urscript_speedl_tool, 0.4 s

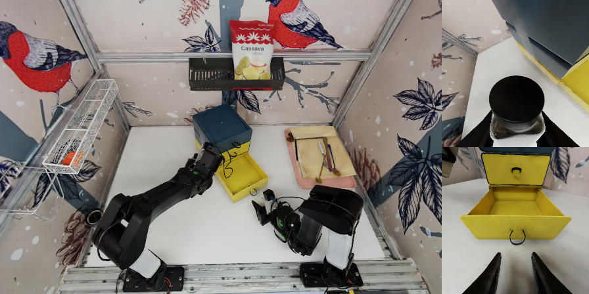R 163 843 409, -46 34 82, 87 -1 49, 49. L -101 730 501, -26 63 73, 89 45 -6, 47. Camera 883, 0 77 64, 100 -1 0

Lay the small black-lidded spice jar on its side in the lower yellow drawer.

speedl(in_tool([0.000, 0.000, 0.000, 0.00, 0.00, 0.00]), a=5) # right
rq_move(124) # right
speedl(in_tool([0.034, 0.093, -0.053, -0.28, -0.16, 0.36]), a=5) # left
rq_move(248) # left
